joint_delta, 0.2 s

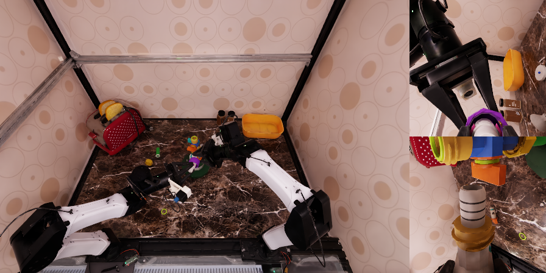R joints 34 83 73 -36 -35 65, 295 -35 245, 23 78 -58, -26 -53 -81, 31. L joints -44 72 28 44 20 82, 241 -4 245, 44 -90 1, -13 -8 -99, 26. Camera -131 -52 878, 64 -1 -77, -1 -100 1

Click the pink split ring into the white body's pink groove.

R499496497493505500490 L496489504472480496498
